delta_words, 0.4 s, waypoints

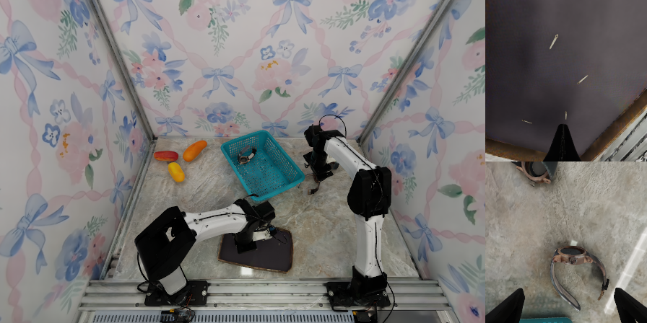R 350 778 590, 22 96 16, 34 8 -94, 89. L 22 822 276, 0 100 0, 24 0 -97, 0. Camera 871, 2 77 63, 100 -2 0

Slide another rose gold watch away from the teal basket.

R right 4 down 27 near 8 tipnear 3 tipright 2 open 1 L right 0
